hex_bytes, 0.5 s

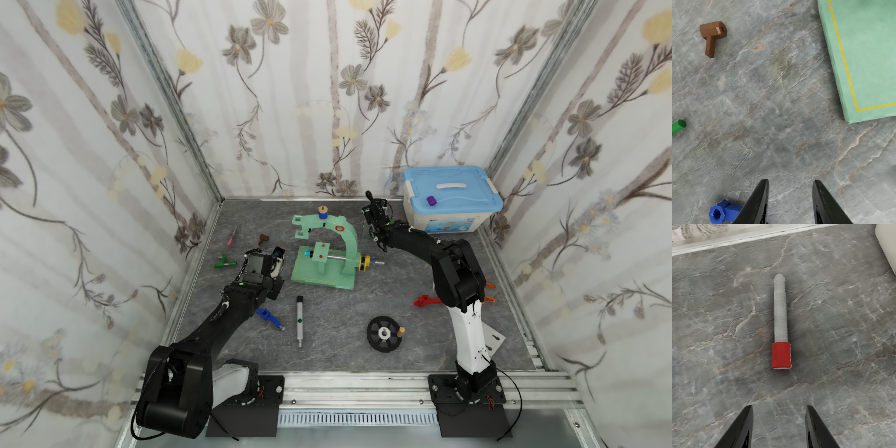R 150 825 641, 4 75 66, 99 8 -15, 35. L -216 808 425, -3 80 60, 91 26 -31, 30. Camera 897, 0 78 63, 100 0 0

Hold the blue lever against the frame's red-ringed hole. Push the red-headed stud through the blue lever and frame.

7EA7FF8967DE8207ABA316EC72C7E17F756A44DB11
